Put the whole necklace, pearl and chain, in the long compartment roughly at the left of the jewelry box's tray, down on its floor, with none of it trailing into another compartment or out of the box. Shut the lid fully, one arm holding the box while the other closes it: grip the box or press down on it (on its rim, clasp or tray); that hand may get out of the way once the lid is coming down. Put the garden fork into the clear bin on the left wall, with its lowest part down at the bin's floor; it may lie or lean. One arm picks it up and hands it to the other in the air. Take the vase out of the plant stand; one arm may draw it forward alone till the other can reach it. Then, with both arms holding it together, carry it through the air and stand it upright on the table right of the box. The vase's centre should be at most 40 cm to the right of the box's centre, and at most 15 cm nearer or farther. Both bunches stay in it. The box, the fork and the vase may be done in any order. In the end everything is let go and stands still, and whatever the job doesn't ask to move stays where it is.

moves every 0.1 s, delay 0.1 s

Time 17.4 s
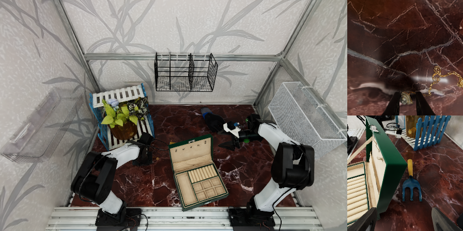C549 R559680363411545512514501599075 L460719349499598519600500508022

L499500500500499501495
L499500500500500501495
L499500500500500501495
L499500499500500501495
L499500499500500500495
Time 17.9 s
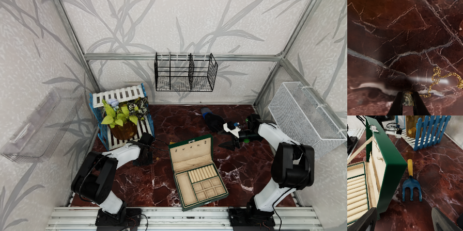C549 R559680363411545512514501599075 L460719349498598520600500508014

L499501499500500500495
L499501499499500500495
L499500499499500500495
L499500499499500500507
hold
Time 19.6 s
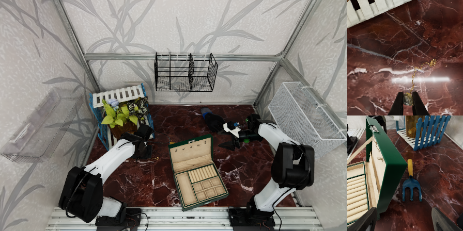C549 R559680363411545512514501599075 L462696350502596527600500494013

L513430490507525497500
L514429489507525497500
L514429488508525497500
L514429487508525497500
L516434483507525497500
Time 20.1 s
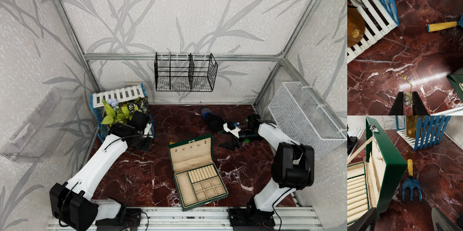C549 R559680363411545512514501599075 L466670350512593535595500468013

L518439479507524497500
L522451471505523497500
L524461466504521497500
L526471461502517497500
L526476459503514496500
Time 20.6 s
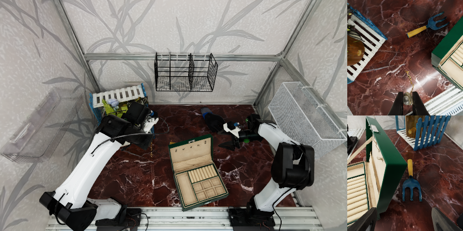C549 R559680363411545512514501599075 L474650342523590537583502444013

L520480467503510496500
L518481467504506495500
L519481468504504495500
L518482470504504495500
L518481470504503494500
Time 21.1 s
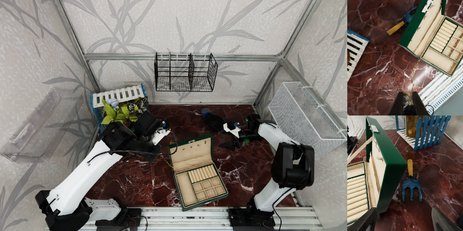C549 R559680363411545512514501599075 L484647327529591531571501430013

L519481470505502494500
L517482473505501494500
L520483476504501494500
L522484480503500494500
L528487487502500496500
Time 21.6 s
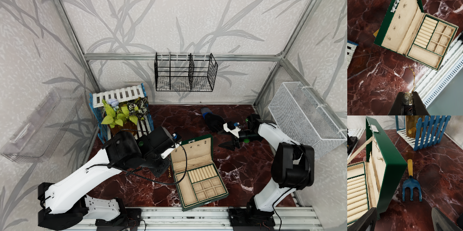C549 R559680363411545512514501599075 L493645315532590530565502424013

L533492492500500497500
L532496502499498498500
L528496506499498498500
L524493507500499497500
L516491504501500496500
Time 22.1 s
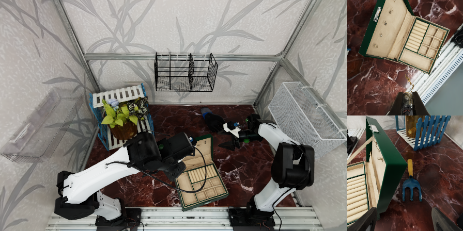C549 R559680363411545512514501599075 L505646313530592527563503422013

L513491503501500496500
L512491502501500496500
L514491502500500496500
L513493502500500496500
L512493501500501497500
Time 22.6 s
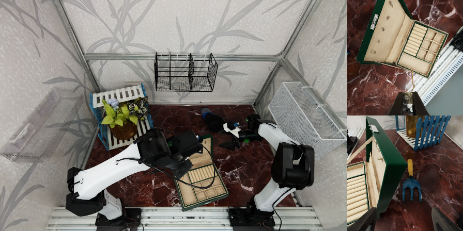C549 R559680363411545512514501599075 L509646315529592527563503422013

L511492501500501496500
L512491501500501496500
L510492500500501496500
L508492499500501496500
L505492498500501496500
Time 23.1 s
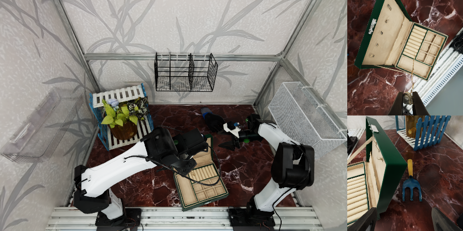C549 R559680363411545512514501599075 L512647316528592527563503422013

L504491497500501496500
L504491497500501496500
L504491498500501496500
L504494498500501496500
L502496498
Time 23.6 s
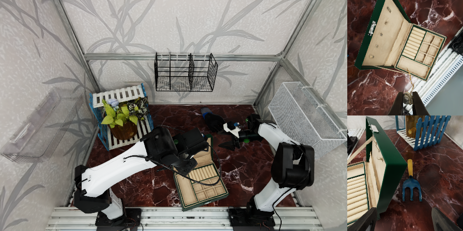C549 R559680363411545512514501599075 L513646316529592527563502422013

L502498499
L502498499
L501498500
L501498500
hold
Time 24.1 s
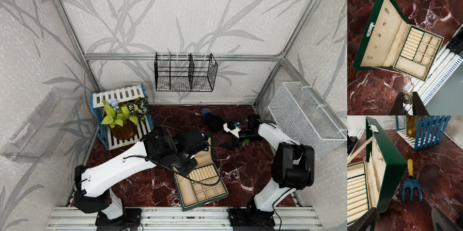C549 R559680363411545512514501599075 L514645315531592526562501422013

hold
L498499500
L498499500
L498500500
hold
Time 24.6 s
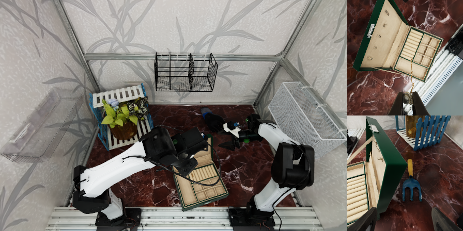C549 R559680363411545512514501599075 L514645315532591526562501422013

hold
hold
hold
hold
hold
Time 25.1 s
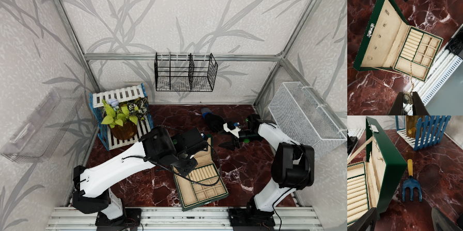C549 R559680363411545512514501599075 L514645315532591526562501422013

hold
hold
hold
hold
hold
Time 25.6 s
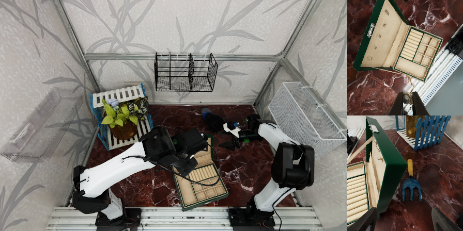C549 R559680363411545512514501599075 L514645315532591526562501422013

hold
hold
hold
hold
hold
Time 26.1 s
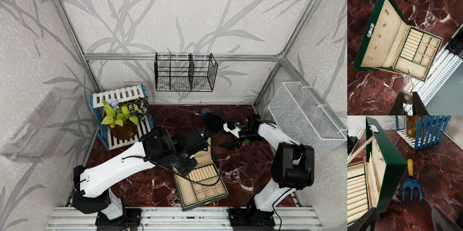C549 R559680363411545512514501599075 L514645315532591526562501422013

hold
hold
hold
hold
hold
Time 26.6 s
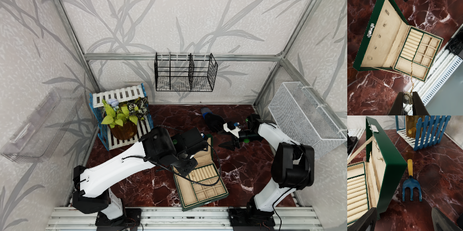C549 R559680363411545512514501599075 L514645315532591526562501422013

hold
hold
hold
hold
hold
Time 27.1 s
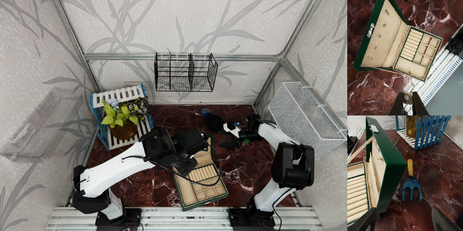C549 R559680363411545512514501599075 L514645315532591526562501422013

hold
hold
hold
hold
hold
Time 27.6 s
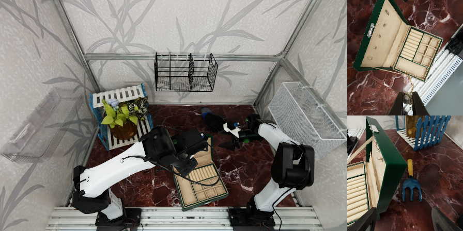C549 R559680363411545512514501599075 L514645315532591526562501422013

hold
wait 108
L500505499
L500510499
L500517499
L501517498
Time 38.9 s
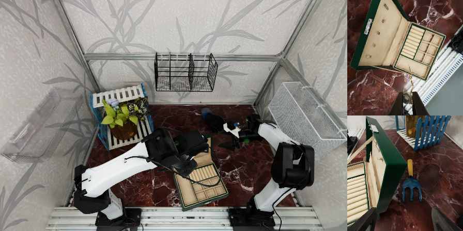C549 R559680363411545512514501599075 L513649315528593525562502422013

L502517498502500495500
L504517498502500494500
L507518498502499494500
L508520498502499493500
L509521497502499493500
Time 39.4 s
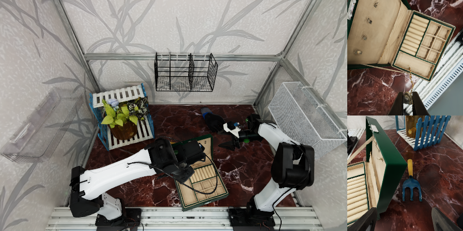C549 R559680363411545512514501599075 L511661313526594524562503421013

L509521497503499493500
L511521497503499493500
L512522498503499493500
L511523498502498493500
L511523498502498493500
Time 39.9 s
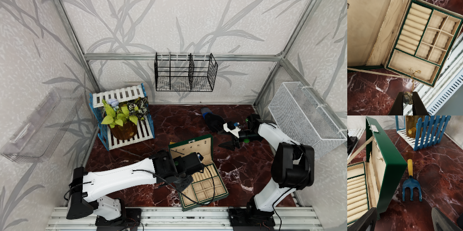C549 R559680363411545512514501599075 L512675311526594524561504421013

L512522498502498493500
L512522498502498492500
L512522498502498492500
L512522498502498493500
L513521498502499493500
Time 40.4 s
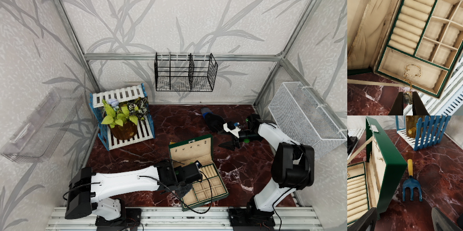C549 R559680363411545512514501599075 L512689309526594524562503421013

L514522498502499493500
L513525498502499494500
L513527498501498495500
L513525499501498496500
L512523500501498496500
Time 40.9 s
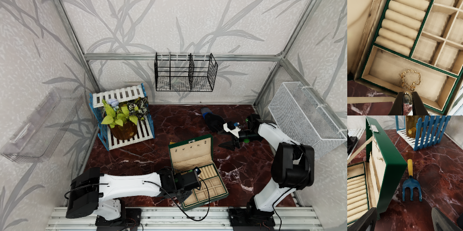C549 R559680363411545512514501599075 L514700307529592525561502421013

L510519501501498496500
L508516501501499497500
L507510501501499497514
L507504501501499497512
L504503501501499499507
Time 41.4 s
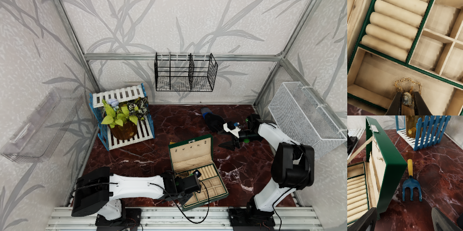C549 R559680363411545512514501599075 L516706307531592526562501421021

L502503500
L501503500
L501502500
L501495500
L501488500
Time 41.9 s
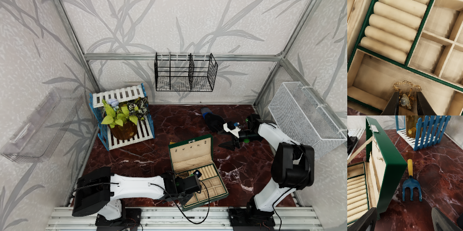C549 R559680363411545512514501599075 L516707308531591526562502422025

L500477499
L501466498500501499500
R498499500 L503463488502508495505
R495498499 L502465478503514492505
R491496498 L502474463505524490508
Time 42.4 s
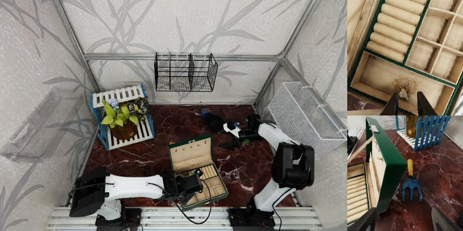C549 R559680363411545512514502599075 L517700306534590526560501420028

R487495497501499500500 L501485455506530490505
R490494497 L502493459505528491505
R495493499 L506492468504524491500
R499494500 L509490482502516491500
R499495500 L509489490501510493500
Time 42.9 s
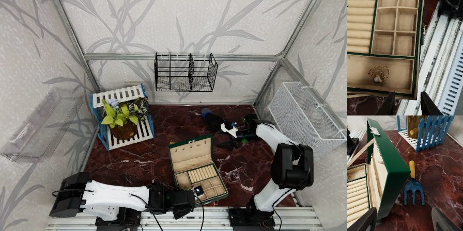C549 R556680362411545510513503599075 L516697292548586519534502406036

R499495500 L507490495500506495500
R499495500 L506491495500504496500
R499496499 L505491496500504496500
R499498499 L505492496500504496500
L504492497499503496500
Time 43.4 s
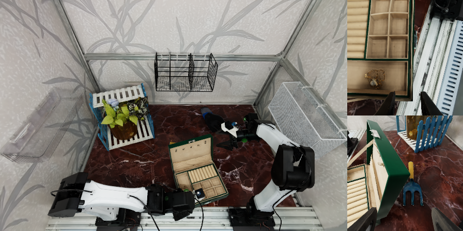C549 R556679363411545512513501599075 L517696290551584518530502405036

L502494498499502497500
L501497499
hold
hold
hold
